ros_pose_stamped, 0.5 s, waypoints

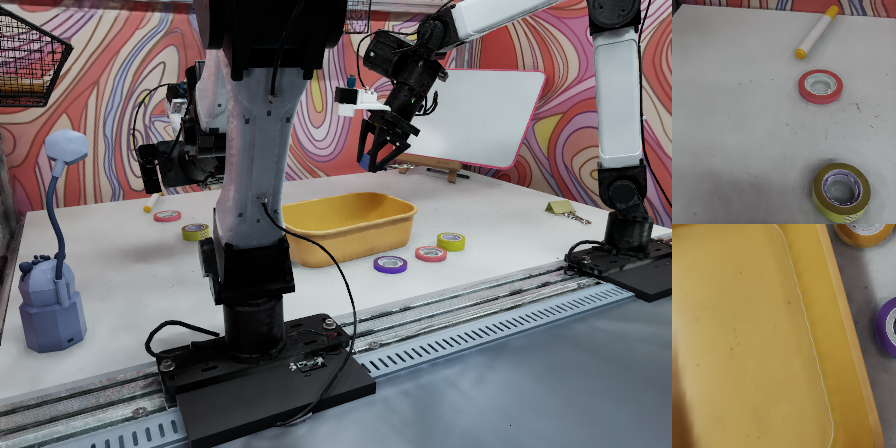R 299 -8 138, 11 50 -86, 99 -15 4, 50. L 332 312 141, 91 15 -39, 16 -99 -1, 92. Camera -461 437 320, 85 -42 -32, -45 -89 0
right_pose: {position: {x: 0.2987, y: -0.0075, z: 0.1380}, orientation: {x: -0.728, y: -0.631, z: -0.214, w: 0.160}}
right_gripper: {position: 0.0495}
left_pose: {position: {x: 0.3324, y: 0.3118, z: 0.1414}, orientation: {x: -0.832, y: -0.066, z: -0.549, w: 0.049}}
left_gripper: {position: 0.0916}

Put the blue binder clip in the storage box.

right_pose: {position: {x: 0.2530, y: 0.0972, z: 0.1361}, orientation: {x: -0.612, y: -0.748, z: -0.157, w: 0.202}}
right_gripper: {position: 0.0383}
left_pose: {position: {x: 0.3326, y: 0.3119, z: 0.1416}, orientation: {x: -0.832, y: -0.066, z: -0.548, w: 0.050}}
